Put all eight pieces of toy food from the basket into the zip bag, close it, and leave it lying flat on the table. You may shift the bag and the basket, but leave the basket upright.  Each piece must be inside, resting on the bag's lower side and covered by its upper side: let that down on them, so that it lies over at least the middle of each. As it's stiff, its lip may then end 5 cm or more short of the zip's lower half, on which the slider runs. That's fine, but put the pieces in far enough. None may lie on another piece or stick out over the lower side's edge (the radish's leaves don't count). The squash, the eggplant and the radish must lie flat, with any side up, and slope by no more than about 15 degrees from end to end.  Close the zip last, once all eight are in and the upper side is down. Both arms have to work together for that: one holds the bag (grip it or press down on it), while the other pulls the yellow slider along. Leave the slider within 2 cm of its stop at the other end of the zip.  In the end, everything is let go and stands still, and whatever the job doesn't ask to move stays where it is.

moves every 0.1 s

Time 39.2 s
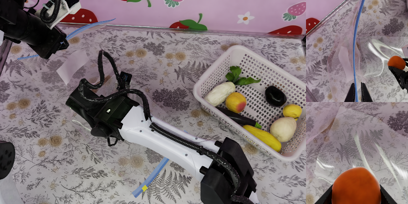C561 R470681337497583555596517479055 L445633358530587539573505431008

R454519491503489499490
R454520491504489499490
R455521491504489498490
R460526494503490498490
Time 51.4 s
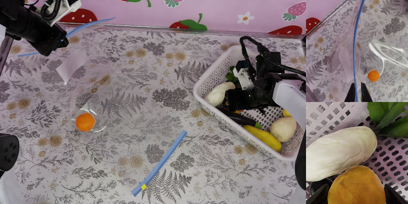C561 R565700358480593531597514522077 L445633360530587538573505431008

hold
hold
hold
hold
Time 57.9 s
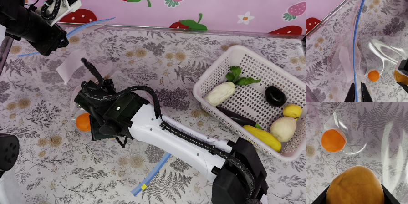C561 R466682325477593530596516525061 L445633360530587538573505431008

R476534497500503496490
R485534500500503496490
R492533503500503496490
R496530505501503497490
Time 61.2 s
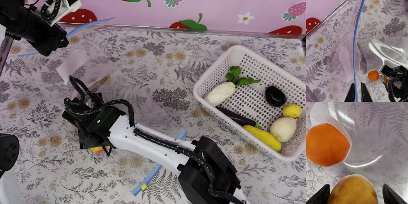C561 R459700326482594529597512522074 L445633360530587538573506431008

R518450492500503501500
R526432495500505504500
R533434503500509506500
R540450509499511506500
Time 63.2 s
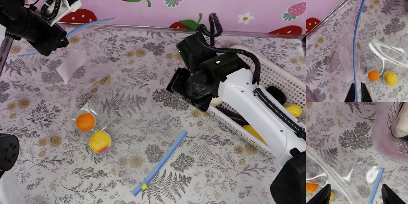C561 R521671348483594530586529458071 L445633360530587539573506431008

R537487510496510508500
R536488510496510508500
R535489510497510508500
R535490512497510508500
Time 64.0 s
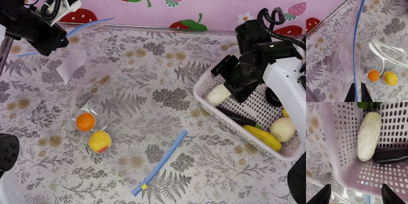C561 R549671356483594529568533435071 L445633360530587539573506431008

R518496513498506507500
R514498510498505506500
R510498508498503506500
R509497507499503506500
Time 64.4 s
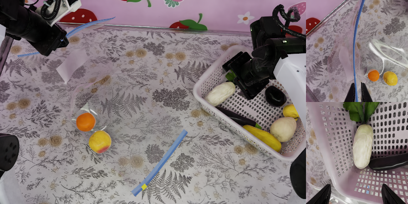C561 R556671359482594529562534429071 L445633360530587539573506431008

R507497508499503505500
R505497506499502505500
R504497507499501505500
R504497506499501505500
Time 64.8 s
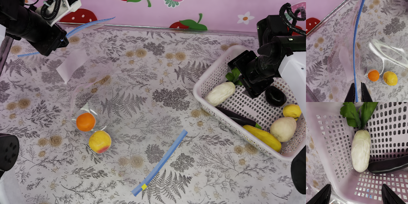C561 R559672361482594529559534427071 L445633360530587539573506431008

R502496505500501504500
R501496504500501504500
R501496504500501504500
R500496504500500504500
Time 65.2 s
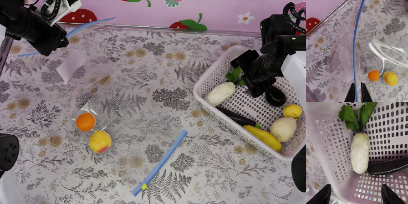C561 R561672361482594529557534425071 L445633360530587539573506431008

R499496504500500504500
R497496503500499504500
R496496502500499504500
R496496502500499504500
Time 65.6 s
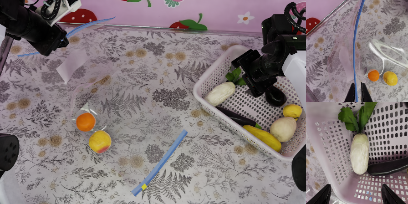C561 R561672361481594529557534425071 L445633360530587539573506431008

R497496502500499504500
R497497502500499503500
R498498501
hold
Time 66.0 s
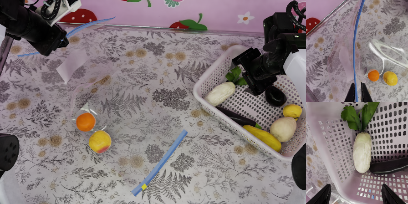C561 R561671362479593529556536425071 L445633360530587539573506431008

hold
hold
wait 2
R498514504
R496528506
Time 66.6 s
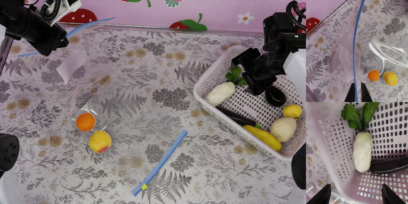C561 R560671362478593529556536426071 L445633360530587539573506431008

R494542509500501500500
R492551509
R492549511501502500500
R491542513503502499500
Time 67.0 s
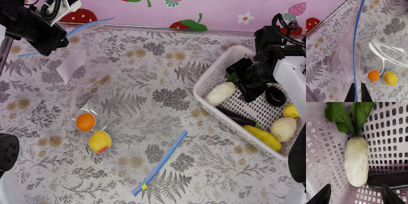C561 R560686364478594526555534424071 L445633360530587539573506431008

R491530512504501499500
R492525511504501499500
R494523508503501499500
R495523505
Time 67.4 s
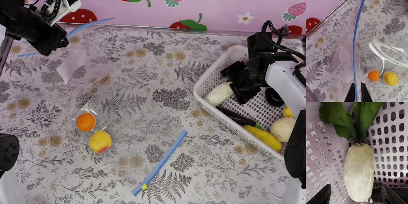C561 R558693367478593529554536424071 L445633360530587539573506431008

R495522503
R496519502
R496517501
R497514500
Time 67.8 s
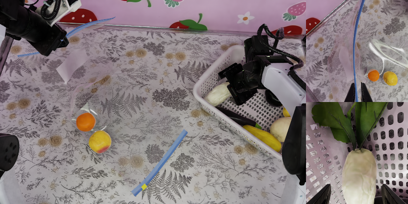C561 R557697368478593530554537424071 L445633360530587539573506431008

R497514499
R497515498
R496517498
R496516497
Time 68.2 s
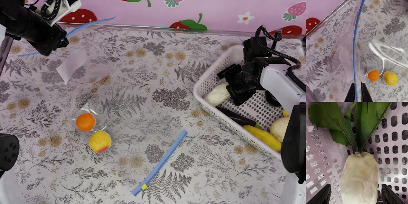C561 R557699369477593530554538425071 L445633360530587539573506431008

R497513497
R498510497
R498508497
R498508497
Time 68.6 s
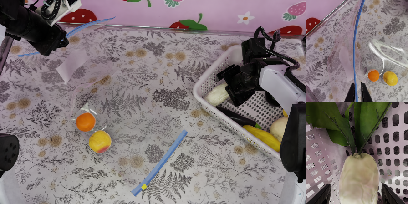C561 R557700369478593530554537424071 L445633360530587539573506431008

R498508497
R498507497
R498504498
hold
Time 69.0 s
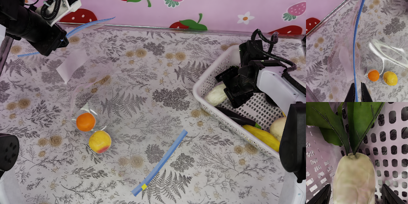C561 R557701368479593529554536424071 L445633360530587539573506431008

hold
hold
hold
R500500500500500500460
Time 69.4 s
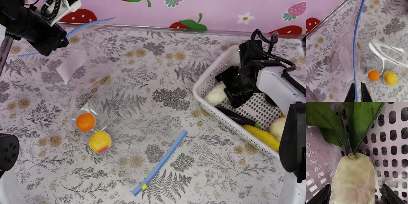C561 R556701368479593530554536424062 L445633360530587539573506431008

R500500500500500500460
R500500499499500500460
R501501498499500500460
R501501498499500500460
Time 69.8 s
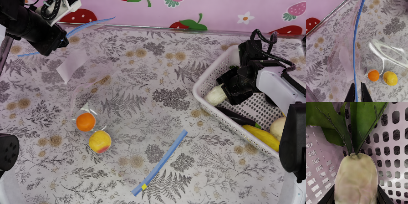C561 R556701369479593530554537425050 L445633360530587539573506431008

R501501498499500500460
R501491498
R501482498
R501460498
R501440499
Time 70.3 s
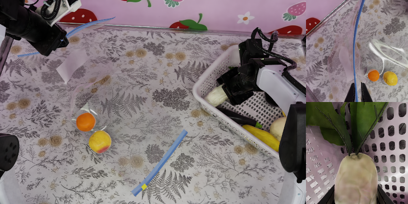C561 R556699368479594527555534423050 L445633360530587539573506431008

R501421502
R501411500
R501426495
R502444491
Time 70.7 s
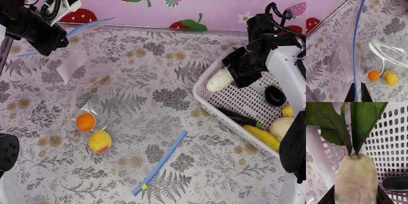C561 R556679371479593530554536424050 L445633360530587539573506431008

R502467488
R502478490
R501480495
R501479499504500500490
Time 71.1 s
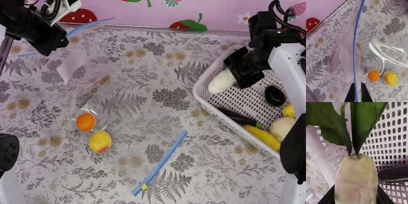C561 R556678368479595525555533423051 L445633360530587539573506431008

R501478501505500500490
R501478502505500500490
R501478502505500500490
R501481502505500500490
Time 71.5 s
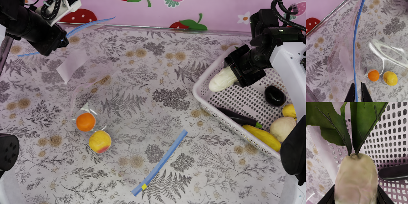C561 R556674368479594528554535424051 L445633360530587539573506431008

R501488501
R500497500
R500503500
R500505500
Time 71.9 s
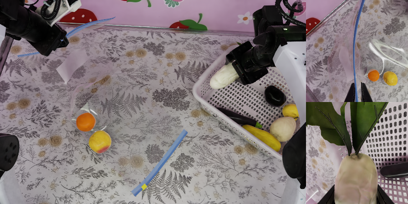C561 R556671368479593530554537425050 L445633360530587539573506431008

R500505500
R500505500
R500505500
R500504500
R500504500
R500504500
R500504500
R486501498499499501490
R472498496500498501490
R459495494500497502490
R454493494501497502490
R455492495502498502490
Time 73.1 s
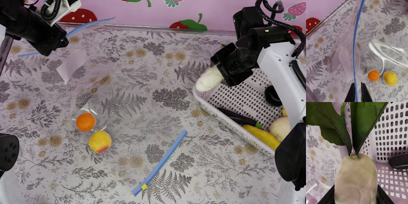C561 R543671366477593528558536427050 L445633360530587538573506431008

R458490498503499503490
R458491500504500503490
R457492501504500503490
R457496502504500503490
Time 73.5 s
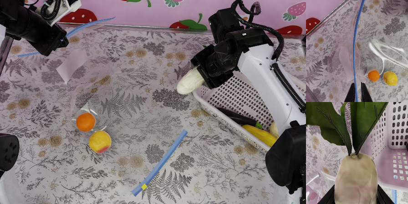C561 R529670363474592528560538430050 L445633360530587538573506431008

R456500502504500503490
R457506503503500502490
R457510503503500502490
R457511504503500502490
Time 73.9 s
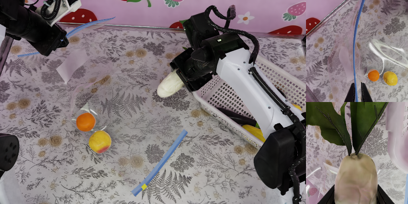C561 R515672361471592528562540432050 L445633360530587538573506431008

R457510504504500502490
R456509504504500503490
R456509504505500503490
R455508504505500503490
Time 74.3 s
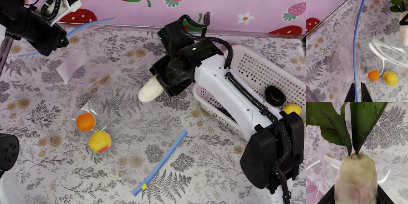C561 R501676360470591529563542435050 L445633360530587538573506431008

R455508505505500503490
R455509505504500503490
R455510505504500503490
R457514505504500503490
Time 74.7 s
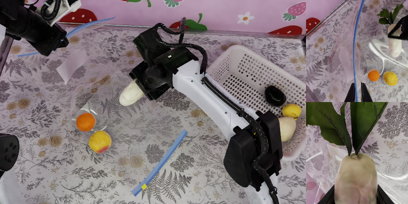C561 R487680359467589530564545438051 L445633360530587538573506431008

R459517505504500503490
R463524508503500502490
R466527511503501502490
R477520511503502502490
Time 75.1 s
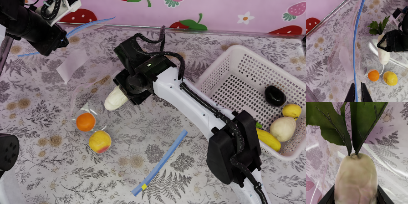C561 R476688359466589530565545439050 L445633360530587538573506431008

R484520511503502502490
R487516512504502502490
R487518513504501502490
R488520511
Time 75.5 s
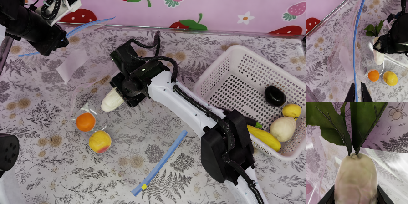C561 R473694361465589531564547439050 L445633360530587538573506431008

R490518509
R490512509
R490507510503501502490
R491506510503501502490
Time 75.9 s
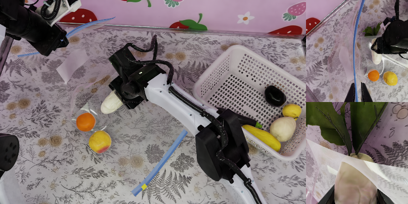C561 R472698362466589531565546439050 L445633360530587538573506431008

R492508509503501502490
R493509508
R493510507
R494509506
